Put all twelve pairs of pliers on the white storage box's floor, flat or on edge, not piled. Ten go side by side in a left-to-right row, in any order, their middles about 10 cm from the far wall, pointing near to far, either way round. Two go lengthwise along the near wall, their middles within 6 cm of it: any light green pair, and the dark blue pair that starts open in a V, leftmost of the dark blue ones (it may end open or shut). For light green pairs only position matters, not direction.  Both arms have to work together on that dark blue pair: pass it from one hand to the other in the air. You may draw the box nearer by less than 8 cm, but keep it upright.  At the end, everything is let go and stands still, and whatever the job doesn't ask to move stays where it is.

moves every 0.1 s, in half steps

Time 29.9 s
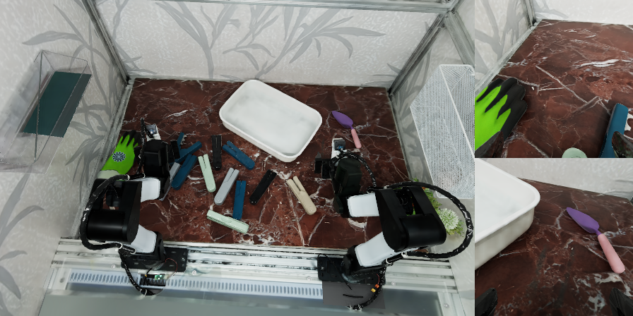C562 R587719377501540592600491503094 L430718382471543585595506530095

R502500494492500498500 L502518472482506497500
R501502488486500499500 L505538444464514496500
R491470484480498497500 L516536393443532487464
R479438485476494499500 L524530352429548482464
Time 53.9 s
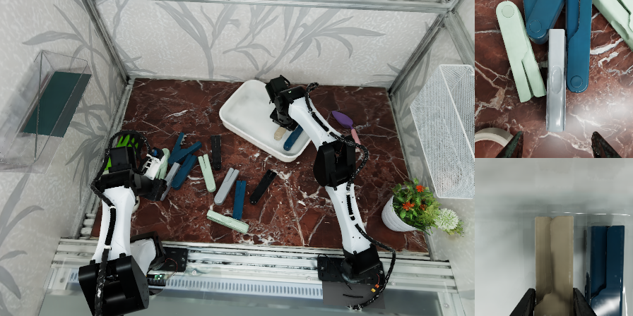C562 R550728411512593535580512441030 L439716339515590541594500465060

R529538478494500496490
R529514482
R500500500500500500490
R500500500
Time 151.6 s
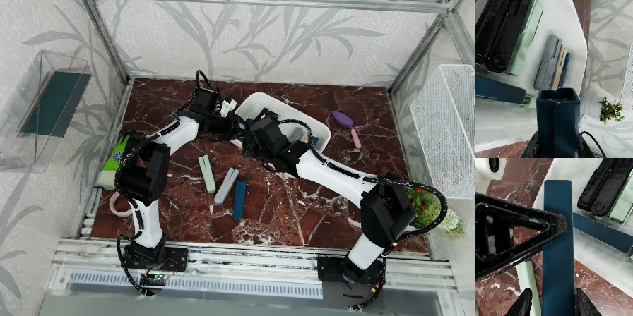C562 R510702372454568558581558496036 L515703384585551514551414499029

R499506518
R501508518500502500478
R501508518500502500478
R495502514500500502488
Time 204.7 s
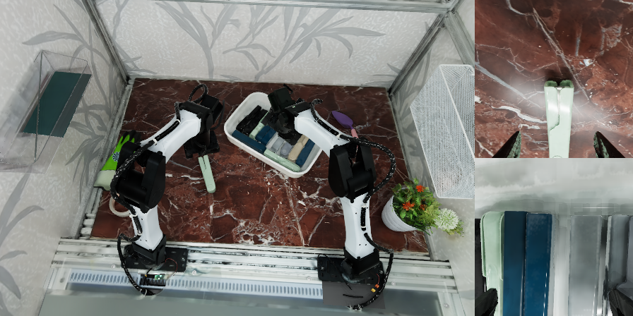C562 R542726403493589544576534445094 L473718368493599508595504530064

R497484510506500502500
R498486508
R500486506
R500488506
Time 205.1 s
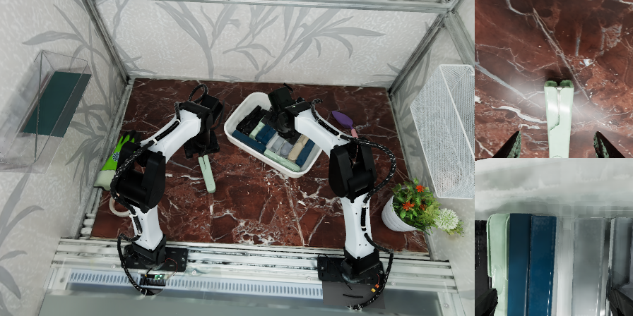C562 R542725404492589545576535445094 L473718368493599508595504530064

R500490504
R498496502
hold
hold
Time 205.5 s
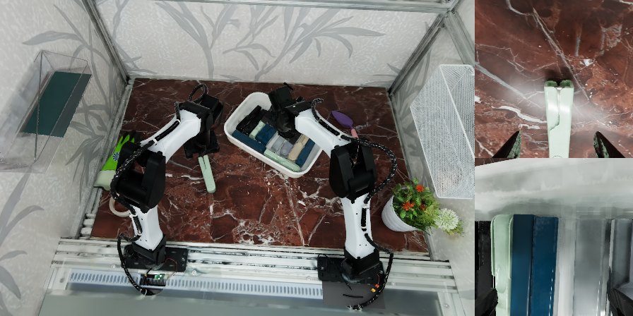C562 R542724404492588546576535446094 L473718368493599508595504530064

R504502496496502494460
R507506488489502491460
R511510483483502481460
R513524475474500471460
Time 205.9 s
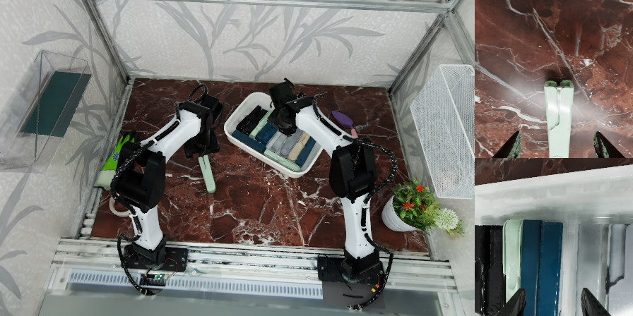C562 R542720405493588547576535445046 L473718368493599508595504530064

R511540473470500466460
R512560467466500462473
R514568465468500466490
R514562471474502471500
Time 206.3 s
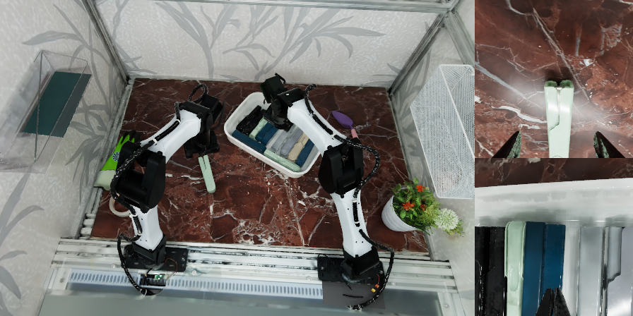C562 R541718406502590543579524444000 L473718368493599508595504530064

R515552475481502479500
R511546481485502485500
R509548483485502487500
R507548484487502489500
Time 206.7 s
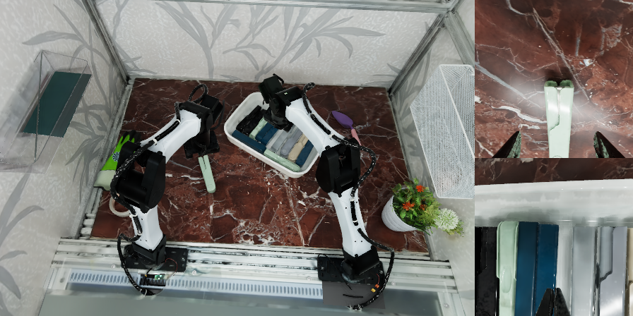C562 R542718405507591540580519443000 L473718368493599508595504530064

R505550484487502491500
R505552482485500491500
R505552482485500491500
R505548482487500491500
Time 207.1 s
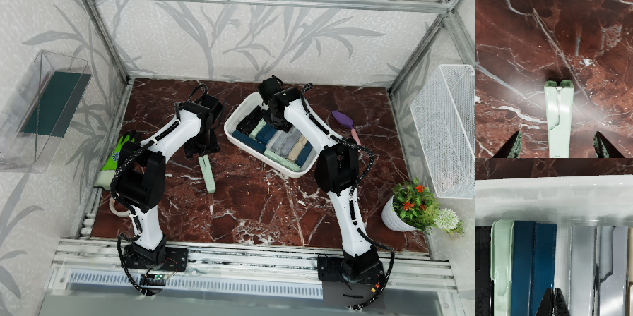C562 R542721405509592538581516443000 L473718368493599508595504530064

R503536486490502495500
R504516492496502496500
R504504498
hold
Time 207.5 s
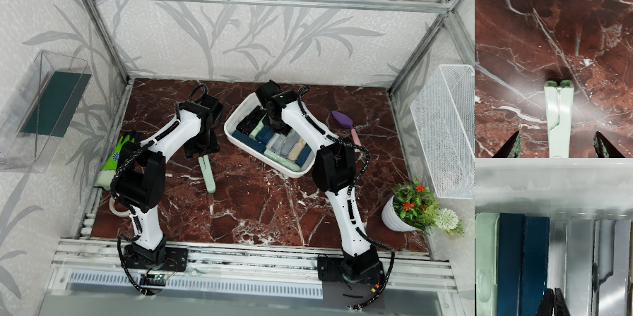C562 R543725403511593535581512442000 L473718368493599508595504530064

hold
hold
R502504500 L502510504502500498500
R502508500498500502500 L504520508504500498500
